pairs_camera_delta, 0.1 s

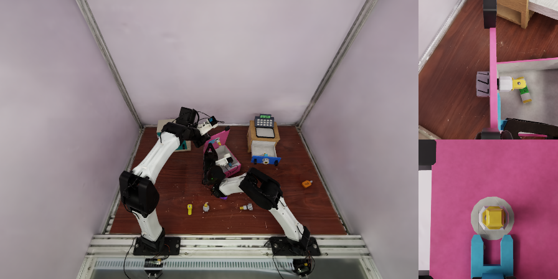R 8 37 875, 4 -87 49, -11 48 87, 15. L -10 -14 824, 56 8 83, 48 78 -40, 12. Camera 873, -2 -64 -77

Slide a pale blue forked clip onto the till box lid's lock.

R: position x=+6 y=-2 z=+3 rotation rx=+0.0 ry=+0.6 rz=+0.5 grip=-15 | L: position x=+0 y=+0 z=+0 rotation rx=-0.1 ry=+0.0 rz=+0.0 grip=-12
